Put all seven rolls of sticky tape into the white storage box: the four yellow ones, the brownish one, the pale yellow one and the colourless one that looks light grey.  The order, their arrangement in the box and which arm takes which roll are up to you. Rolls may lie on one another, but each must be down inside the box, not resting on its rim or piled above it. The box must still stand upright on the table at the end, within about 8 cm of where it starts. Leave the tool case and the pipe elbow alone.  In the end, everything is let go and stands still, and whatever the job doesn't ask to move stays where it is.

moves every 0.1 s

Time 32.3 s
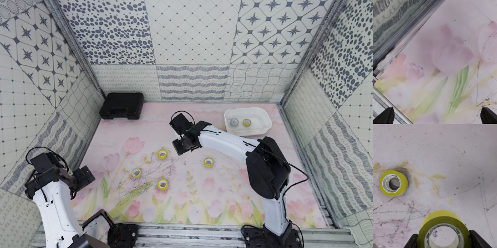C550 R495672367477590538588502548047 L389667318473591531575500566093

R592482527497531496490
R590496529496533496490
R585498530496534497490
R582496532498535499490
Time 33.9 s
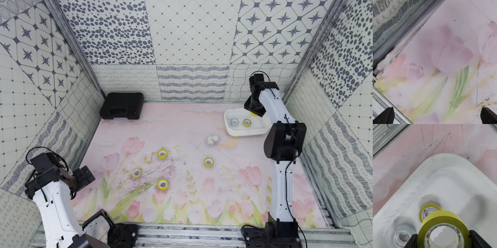C550 R589670413526591533576502434047 L389667318473591531575500566093

R505504494495502499490
R502504493496501499490
R502505493497501499490
R502505494497500498490
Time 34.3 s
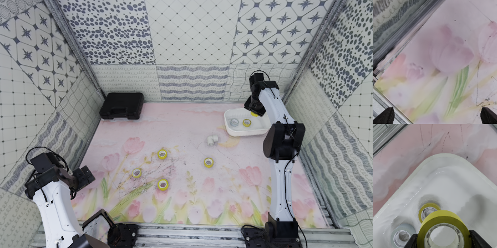C550 R589670413526591532575502434047 L389667318473591531575500566093

R502505494497500498490
R502504495
R501503495
R501501497
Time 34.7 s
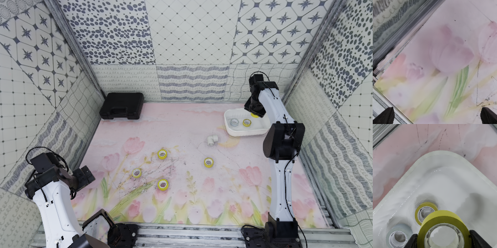C550 R589671412527591530575499434047 L389667318473591531575500566093

R501500498
hold
hold
R499497500
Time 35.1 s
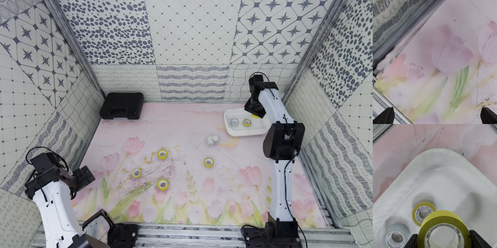C550 R590671412528592529575498434047 L389667318473591531575500566093

R499497501
R500497501
R500497501
R500497501
R500497501
R500497501
R504506509501495500490
R509514517501491501490
R515536529501482501490
R520558539501474502490
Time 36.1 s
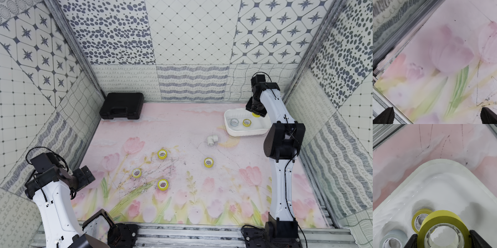C550 R593674416526591532581498441047 L389667318473591531575500566093

R514567532500478502490
R504564522500484502490
R494543514502490503490
R489524513504493503490
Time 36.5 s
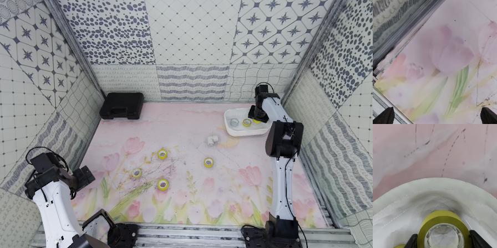C550 R599691419522592532587496452047 L389667318473591531575500566093

R490514512504495503514
R491511509503497503512
R491501505501497503510
R490491503500497503500
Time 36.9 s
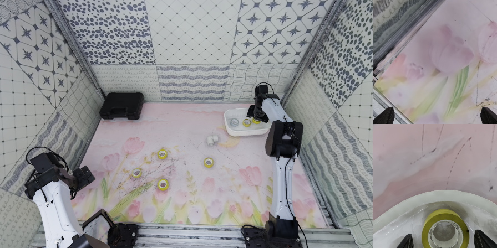C550 R599691421522591535588497453058 L389667318473591531575500566093

R489466499500497503500
R488443497500498503500
R481432486500495503500
R474434474498492504500
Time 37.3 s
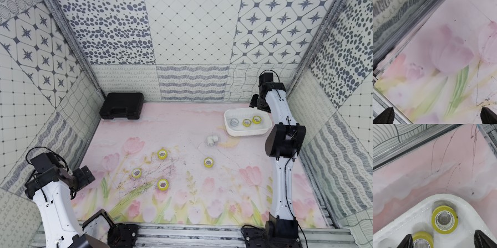C550 R598671422522588541589499454058 L389667318473591531575500566093

R461466454494488503507
R451478446495486503507
R441488442500483503508
R436488453508481504500
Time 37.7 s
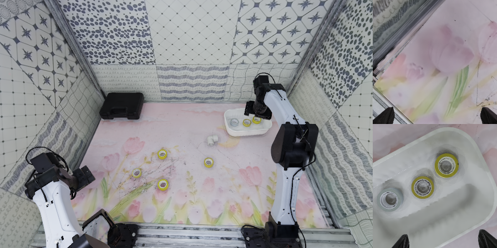C550 R581666398516593533595495469068 L389667318473591531575500566093

R435494457511479505506
R435498459511478505500
R436499459511478505507
R435499457510478505505
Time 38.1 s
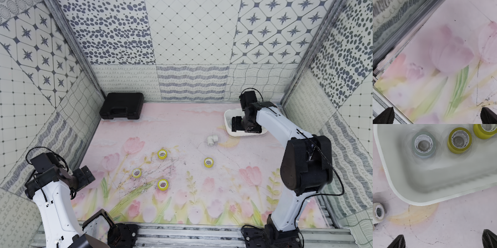C550 R564668382508592538599496488075 L389667318473591531575500566093

R435499454510478505506
R435499452509478505500
R436501450508480505500
R437502450507481505500
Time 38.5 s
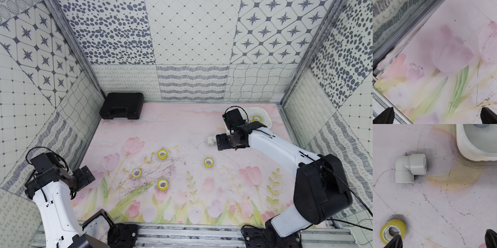C550 R543670364497590544599497513080 L389667318473591531575500566093

R442509454505485504500
R448514459505489504500
R462531479504493504500
R473545496504495504500
